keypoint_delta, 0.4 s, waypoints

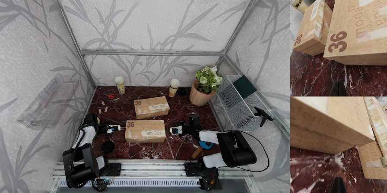R 208 825 408, -76 51 40, 1 -60 80, 0. L -181 767 381, 75 51 43, 12 53 -84, 0. Camera 879, 1 76 65, 100 -1 0

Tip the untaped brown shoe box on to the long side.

R529502554492491495491490494 L506457533498498506498497505
